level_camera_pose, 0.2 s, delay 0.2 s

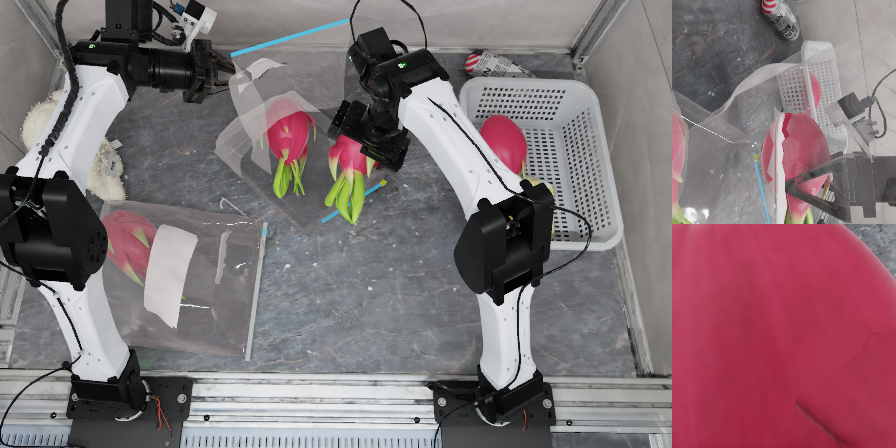R 46 760 449, -26 96 9, 89 27 -37, 85. L -146 673 539, 89 41 22, 45 -87 -20, 2. Camera 909, 1 92 38, 100 -1 0
R511690362474596509589527463085 L463668385589541522545413480002

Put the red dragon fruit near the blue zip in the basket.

R526679362476596514592527471081 L463669384588542521546413482000
